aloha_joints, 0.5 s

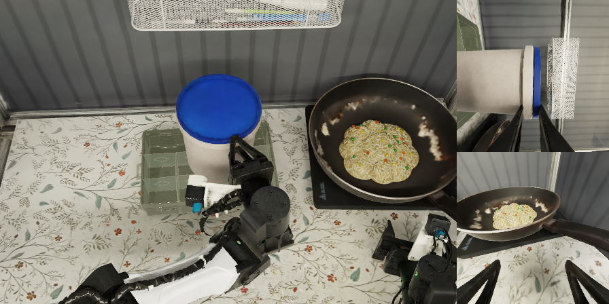R joints -2 85 16 51 12 5, 367 -350 103, 92 -23 -30, -25 -97 -3, 94. L joints -50 125 89 42 -70 -83, 465 -8 251, 94 34 3, -2 -3 100, 23. Camera -5 -8 921, 56 2 -83, 1 -100 -1
[-0.877, 2.180, 1.555, 0.729, -1.220, -1.452, 0.25, -0.040, 1.480, 0.280, 0.892, 0.205, 0.092, 1.00]

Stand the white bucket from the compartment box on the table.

[-0.875, 2.030, 1.325, 0.778, -1.075, -1.475, 0.00, -0.040, 1.480, 0.280, 0.892, 0.205, 0.092, 1.00]
